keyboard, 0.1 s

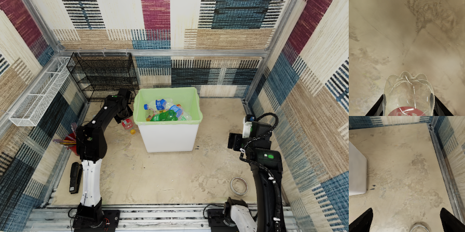R 293 653 377, 9 72 69, 99 0 -13, 89. L -309 828 625, -19 93 30, 79 -4 61, 55. Camera 914, 0 79 61, 100 0 0

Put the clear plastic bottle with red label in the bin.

L> d3 r29 s2 i3 e2 l1 x25
